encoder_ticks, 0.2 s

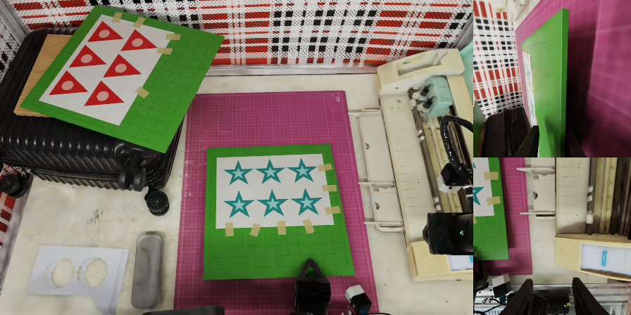R joints -17 65 68 -78 -5 -18, 210 -353 208, 25 0 -97, 1 -100 0, 43. L joints -86 131 83 -23 -63 19, 181 -138 43, 90 -8 -44, -44 1 -90, 22. Camera 9 -13 902, 46 4 -89, 1 -100 -4
1859,2791,2823,1156,1997,1848,43,1073,3544,2993,1791,1332,2267,22

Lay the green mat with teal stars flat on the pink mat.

1859,2791,2823,1156,1997,1848,42,1076,3551,2979,1773,1347,2256,22
